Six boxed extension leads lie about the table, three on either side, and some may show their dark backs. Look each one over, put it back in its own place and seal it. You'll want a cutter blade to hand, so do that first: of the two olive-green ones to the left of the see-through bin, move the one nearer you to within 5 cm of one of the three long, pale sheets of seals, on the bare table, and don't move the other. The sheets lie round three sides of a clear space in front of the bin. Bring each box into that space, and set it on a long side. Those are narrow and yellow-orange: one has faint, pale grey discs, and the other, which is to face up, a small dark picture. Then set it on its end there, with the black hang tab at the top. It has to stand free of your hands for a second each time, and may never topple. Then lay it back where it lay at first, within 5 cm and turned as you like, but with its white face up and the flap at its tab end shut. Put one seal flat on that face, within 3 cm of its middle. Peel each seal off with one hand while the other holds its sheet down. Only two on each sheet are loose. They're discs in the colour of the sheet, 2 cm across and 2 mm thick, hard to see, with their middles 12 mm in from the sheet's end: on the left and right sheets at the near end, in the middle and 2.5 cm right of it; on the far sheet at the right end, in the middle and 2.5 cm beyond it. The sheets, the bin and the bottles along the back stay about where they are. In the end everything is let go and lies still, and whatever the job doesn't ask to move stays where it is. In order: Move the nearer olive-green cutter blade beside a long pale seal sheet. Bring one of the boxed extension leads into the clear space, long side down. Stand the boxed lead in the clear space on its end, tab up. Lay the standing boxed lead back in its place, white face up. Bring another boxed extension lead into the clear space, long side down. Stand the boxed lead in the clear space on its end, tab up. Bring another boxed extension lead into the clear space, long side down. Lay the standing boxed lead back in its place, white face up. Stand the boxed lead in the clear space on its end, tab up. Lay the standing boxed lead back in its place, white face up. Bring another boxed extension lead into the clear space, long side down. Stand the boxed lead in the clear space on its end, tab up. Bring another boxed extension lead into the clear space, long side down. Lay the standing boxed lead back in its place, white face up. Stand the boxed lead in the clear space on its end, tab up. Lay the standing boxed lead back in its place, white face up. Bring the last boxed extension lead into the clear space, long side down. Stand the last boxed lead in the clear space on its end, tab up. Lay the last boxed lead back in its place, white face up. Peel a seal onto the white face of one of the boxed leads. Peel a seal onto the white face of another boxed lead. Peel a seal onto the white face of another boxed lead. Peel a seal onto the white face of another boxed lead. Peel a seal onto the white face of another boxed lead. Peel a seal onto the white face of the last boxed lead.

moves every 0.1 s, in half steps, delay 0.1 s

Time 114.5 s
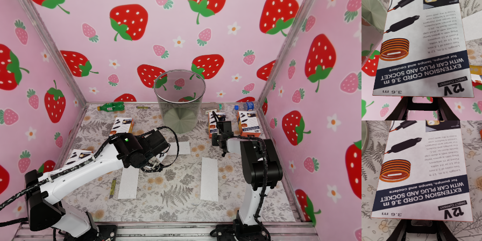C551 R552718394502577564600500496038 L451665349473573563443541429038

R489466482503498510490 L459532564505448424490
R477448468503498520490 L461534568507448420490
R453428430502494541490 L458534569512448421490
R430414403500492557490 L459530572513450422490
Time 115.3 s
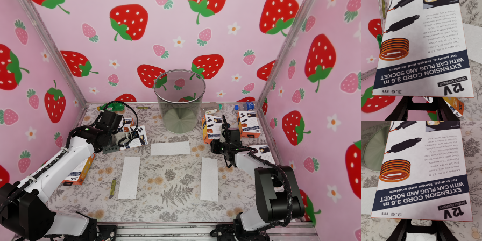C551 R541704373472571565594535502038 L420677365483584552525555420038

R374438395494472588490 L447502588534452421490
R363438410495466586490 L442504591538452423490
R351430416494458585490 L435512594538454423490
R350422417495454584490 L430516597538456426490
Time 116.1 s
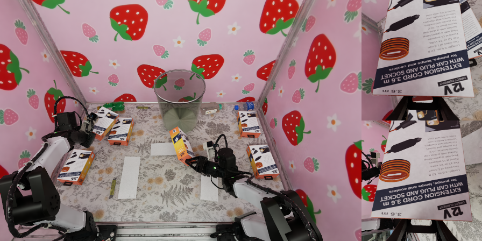C551 R504693343414533539540591513038 L385690380495580560591529469038

R417496418470460537490 L438574576516468445490
R434508428471466526490 L452564571515474454490
R456504449481476516490 L471526568518486469490
R471500466487482510490 L484500565521494478490
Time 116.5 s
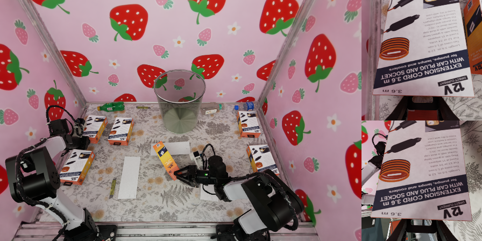C551 R492697331404525516525597499038 L372708383499583556599507491038

R481490478497488508490 L497482558522500487490
R489488484501492506490 L503480552522504491490
R491488486502494504490 L505484546519506492490
R492488487502494504490 L506484545519506492490
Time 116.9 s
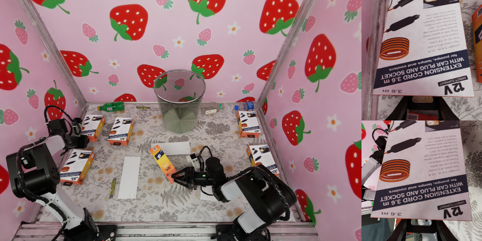C551 R490698329403523512523597496038 L370709385500582557600503495038

R492490487502494504490 L508484543519506492490
R494490488502494504490 L506484542518506493490
R496492489503494502490 L504486538516506495490
R498494493 L504486528512504497490
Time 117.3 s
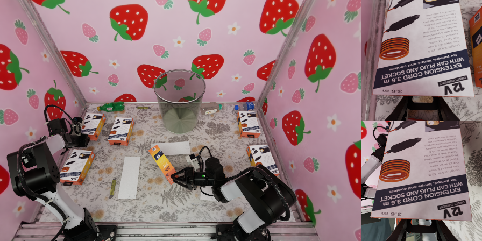C551 R489697328403522511522598496038 L370709388502580560600501495038

R498496496 L502488517510502497490
R498496499 L502494507
R498496499
hold
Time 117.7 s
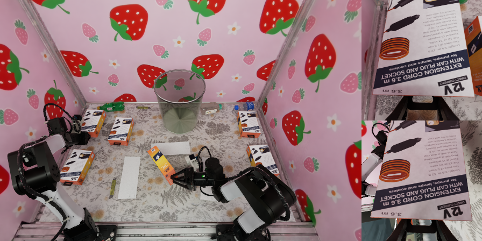C551 R489697327403522509521598497038 L371707391504577564600500493038

L500504497
L501504496
L501504496
L501504496
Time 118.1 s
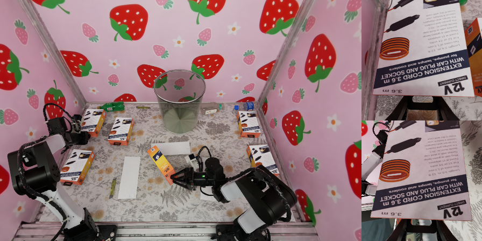C551 R489696327403521509521598498038 L371707391505576564600500493038

L501504496
L501504496
L501504496
L501504496
R500508503 L499514494494500501490
R500514503502500501490 L499522494492500501490
R499528504505500504490 L499540492483500502490
R498538506508500506490 L499556492476498502490
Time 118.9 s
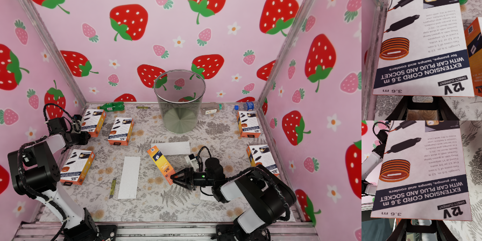C551 R489697327403521509521598498038 L371708391505577564600499493038

R499538504508500506490 L499558492475500504490
R499526504511502508490 L496548495478500503490
R500524503508502506490 L501534498484502505525
R502532501503502502490 L504534498482502504525
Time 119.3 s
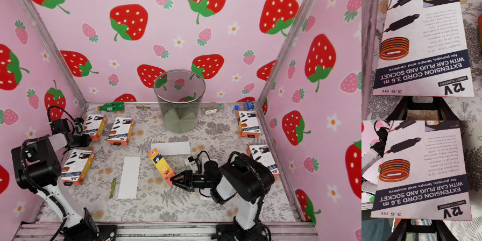C551 R488704328402520509520598500038 L370715391504582557600499495041

R504538498496502499520 L508532493483502502518
R506544495489502494520 L508522493488502503500
R506534495488502493515 L508512489489504502500
R504516498492502497500 L509508484489504502500
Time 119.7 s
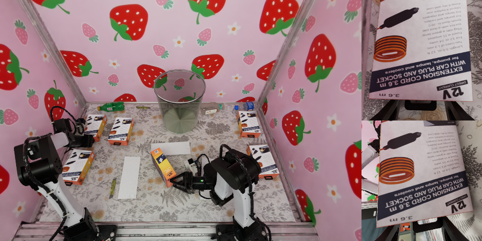C551 R488709327402520509520598500056 L370718391504584554600499495062

R509510494494500498500 L510496477487504500500
R514508488494498498500 L509484472487504500500
R529524474483498490500 L508462473493502502500
R543540462472500484500 L503438480501500506500
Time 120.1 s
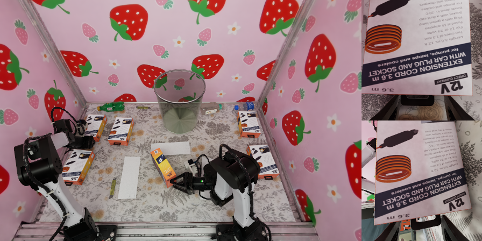C551 R489710326402521507521598500057 L371720388505587550600497495062

R555536456464502475500 L518420486510496507510
R559532454458504469500 L534420485514492508510
R542484487494510475538 L575438476516490505506
R528456516523514480538 L611454476518490503500
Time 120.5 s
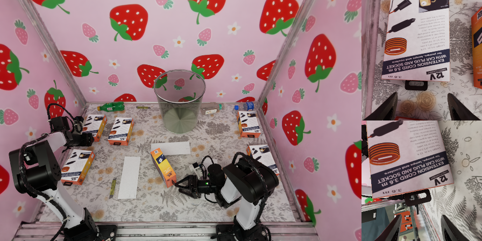C551 R495708322404528507528596493065 L373709387502584555600499497072

R521480526539520472521 L638470473519494502500
R516510532544528461500 L644476475522496501500
R513528530550532453500 L626490475519498502500
R510526527560532450500 L608498473514500501500
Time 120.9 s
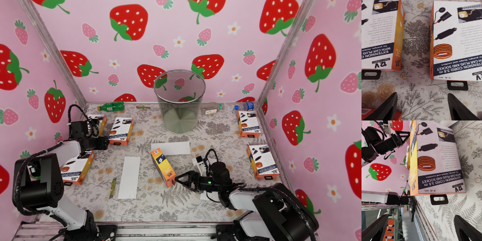C551 R496699325408532522535592515094 L398707381505580560600499493072

R514514531570534450500 L567498480509498502500
R520512533574538448500 L539496484506498502500
R523514532572540447500 L514490495508496503500
R523514532572540447500 L502488497506496505500
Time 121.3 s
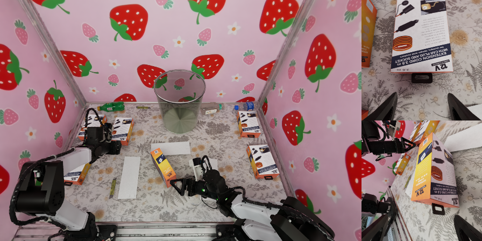C551 R493698325417536542553573543094 L411709378508579561599498490072

R523516532571540446500 L498490496505496504500
R523514530571540446500 L498488496505498504500
R519510524566536449500 L498490496
R516504519560534453500 L499490494
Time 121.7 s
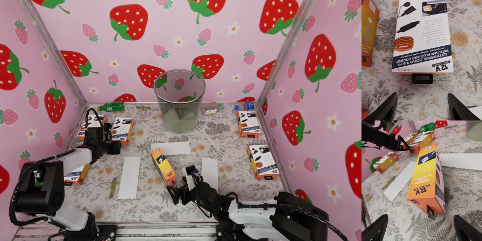C551 R492701324430539561572538558094 L411709378507578562600498491072

R514502515550528460500 L500492497
R507502510541522468500 L500494497
R503496512527518480500 L498500499
R500494513517514490500
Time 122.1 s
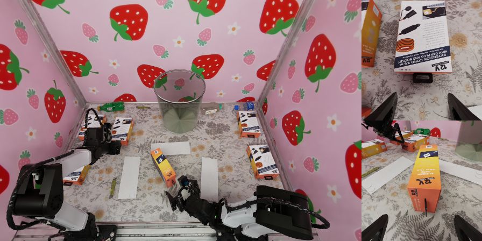C551 R492705322442538572579506561094 L411707378506577564600500491072

R502488514511512498500
R504492515507512500500
R503494512504510501500
R503496510503510502500
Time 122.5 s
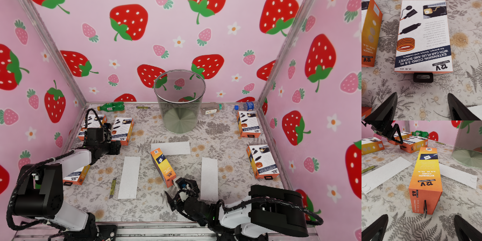C551 R491704323444536575580500560094 L411707378505577564600500492072

R503496510502510504500
R503496510502510504500
R503496510500508503500
R501496506499506504500
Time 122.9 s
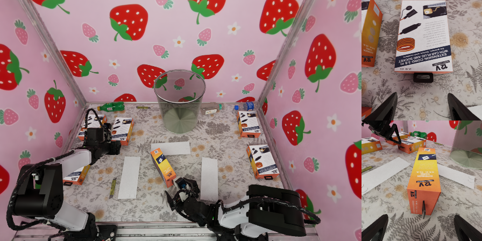C551 R492704323446535576581498558094 L411707378505577564600500492072

R502498504
hold
hold
hold
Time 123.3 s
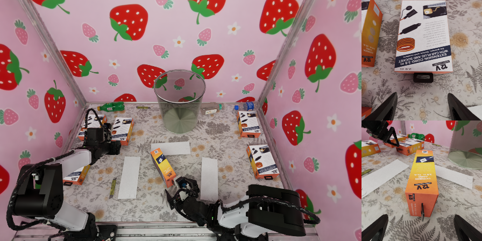C551 R492703324447534578583500556094 L411707378505577564600500492072

R494502508
R485502516502498501500
R467482538512502514500
R454460555523504530500
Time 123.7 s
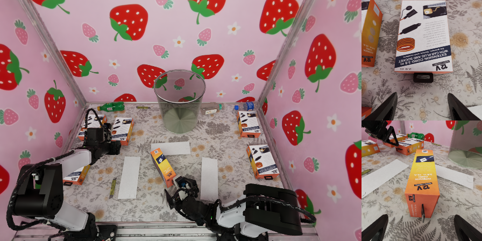C551 R491704325448534578583500555094 L411707378505577564600500492072

R451480556525504524500
R454500548524502515500
R464504538517498508500
R472498534512498507500
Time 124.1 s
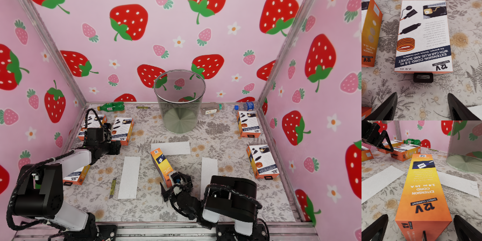C551 R485708333450526583586500552094 L411707378505577564600500492072

R480484530510498507500
R484488521506496505500
R492496511503496500460
R495500504501494498460
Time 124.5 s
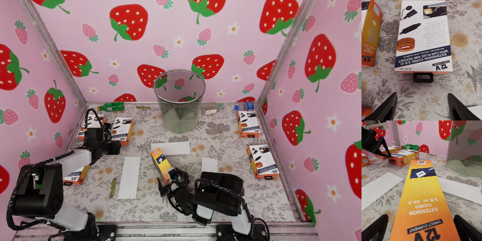C551 R482707338451521585587501550085 L411707378505577564600500492072

R496502499501494496461
R496504499501494496483
R498504499501496496488
R498504499501496496488
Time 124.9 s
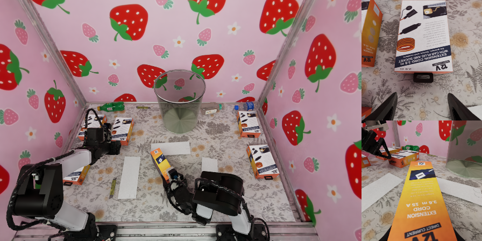C551 R482707339451521585587502550050 L411707378505577564600500492072

R498504499501496496488
R498496499
R501488498499498494490
R504486498493498490490
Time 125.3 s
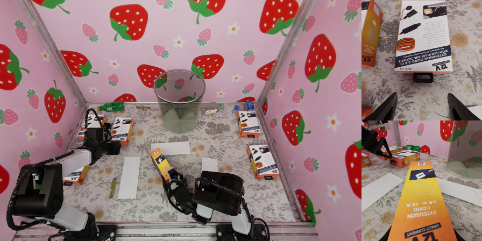C551 R482707339450521584586500551050 L411707378505577564600500492072

R507486498486500485490
R512494497477502478490
R518510496468504469490
R521506496463504470490
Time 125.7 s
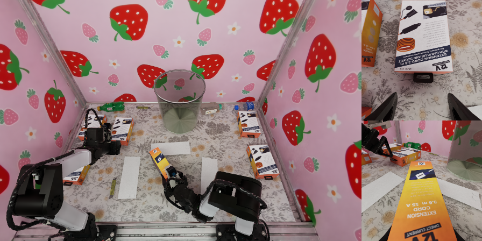C551 R482703339450528582585497552050 L411707378505577564600500492072

R524498495459506472490
R526488492456506475490
R528482489455508476490
R533484482451508476490
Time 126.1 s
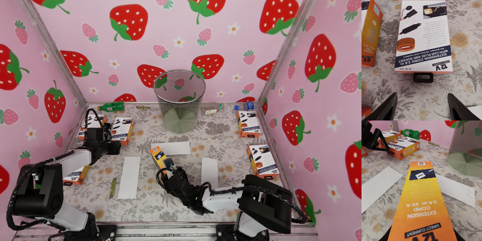C551 R482698340455544577586498551050 L411707378505577564600500492072

R537484478446508475490
R542484474440510473490
R546480469439510472490
R549476462433512470490
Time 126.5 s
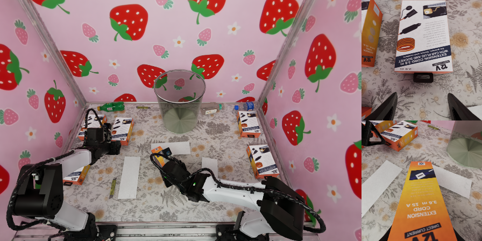C551 R483691340462564566587502549050 L411707378505577564600500492072

R554478455428512466490
R556484449423512462490
R560488443417512460490
R559490442414512461490
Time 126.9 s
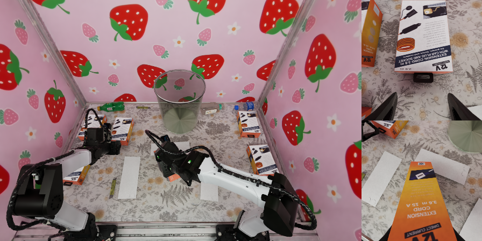C551 R485682339471584546590507543050 L411707378505577564600500492072

R555488444413514462490
R545502454418514463490
R537516460421514466490
R531532468431512468490
